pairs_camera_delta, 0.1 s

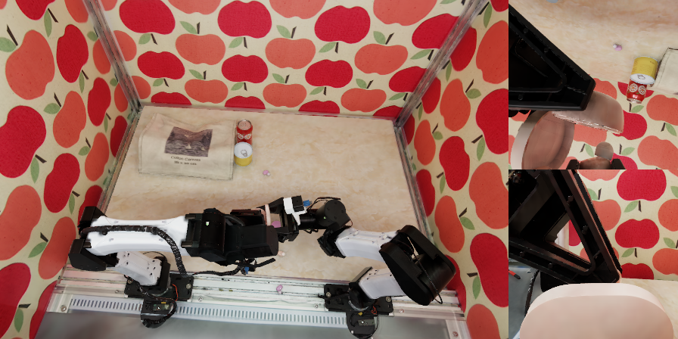R 20 137 801, -99 -1 -17, -8 -84 53, 59. L -1 113 762, 30 -26 92, -95 3 32, 20. Camera 974, 2 -54 -84

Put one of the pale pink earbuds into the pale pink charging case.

R: grip=-14 | L: position x=+6 y=+2 z=+13 rotation rx=+1.3 ry=-0.3 rz=+0.5 grip=-4
